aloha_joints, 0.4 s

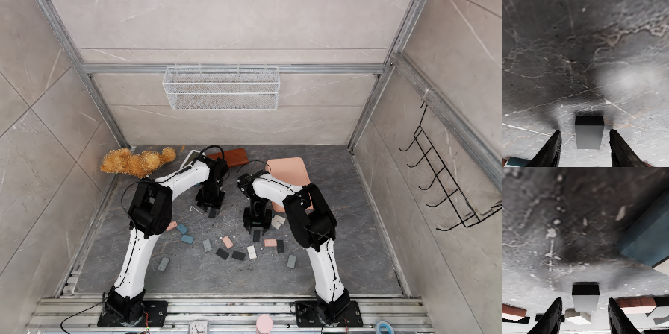R joints 34 122 88 -69 -10 39, 269 -85 24, -28 2 -96, -11 -99 1, 45. L joints -28 134 109 -74 2 -17, 362 96 21, -16 3 -99, -19 -98 0, 44. Camera -129 -61 870, 65 0 -76, 0 -100 0
[-0.491, 2.337, 1.908, -1.297, 0.043, -0.300, 0.48, 0.596, 2.127, 1.539, -1.208, -0.174, 0.682, 0.49]

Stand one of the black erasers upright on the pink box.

[-0.492, 2.352, 1.905, -1.276, 0.048, -0.300, 0.48, 0.600, 2.132, 1.515, -1.180, -0.176, 0.679, 0.48]
